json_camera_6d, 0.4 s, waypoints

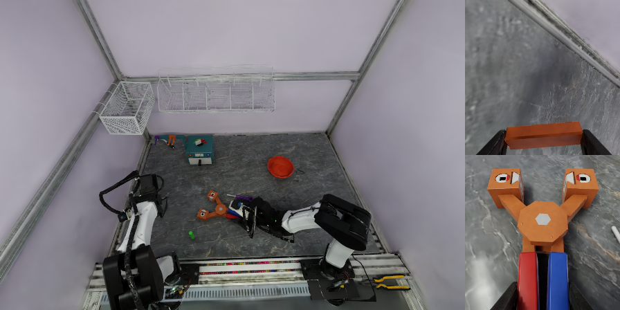R 12 277 864, -76 12 64, 38 -72 58, 41. L -362 223 823, -44 31 84, -44 -89 10, 66. Camera 873, 0 -63 -78
{"right": {"position": [0.012, 0.277, 0.864], "rotation": [-0.537, -0.681, -0.499, 0.376, -0.722, 0.581], "gripper": 0.041}, "left": {"position": [-0.362, 0.223, 0.823], "rotation": [-0.787, 0.323, -0.526, -0.437, -0.894, 0.104], "gripper": 0.066}}

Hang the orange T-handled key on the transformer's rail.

{"right": {"position": [0.014, 0.278, 0.864], "rotation": [-0.551, -0.681, -0.482, 0.383, -0.720, 0.579], "gripper": 0.000}, "left": {"position": [-0.359, 0.171, 0.825], "rotation": [-0.814, 0.032, -0.580, -0.054, -0.998, 0.021], "gripper": 0.050}}
